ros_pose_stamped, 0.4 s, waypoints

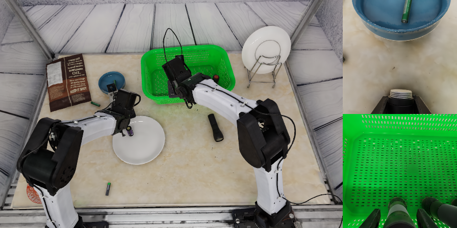R 492 -77 96, 63 -1 -77, 1 -100 2, 44. L 459 177 16, 67 19 -71, 28 -96 1, 26. Camera -24 -5 800, 49 -3 -87, -8 -100 -1
right_pose: {position: {x: 0.4917, y: -0.0771, z: 0.0964}, orientation: {x: 0.942, y: 0.006, z: 0.335, w: 0.008}}
right_gripper: {position: 0.0436}
left_pose: {position: {x: 0.4589, y: 0.1774, z: 0.0165}, orientation: {x: -0.916, y: -0.132, z: -0.375, w: 0.049}}
left_gripper: {position: 0.0255}

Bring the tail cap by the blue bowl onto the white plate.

right_pose: {position: {x: 0.4357, y: -0.0925, z: 0.1762}, orientation: {x: 0.948, y: 0.024, z: 0.318, w: 0.001}}
right_gripper: {position: 0.0438}
left_pose: {position: {x: 0.4450, y: 0.1304, z: 0.0694}, orientation: {x: -0.923, y: 0.047, z: -0.374, w: 0.081}}
left_gripper: {position: 0.0000}
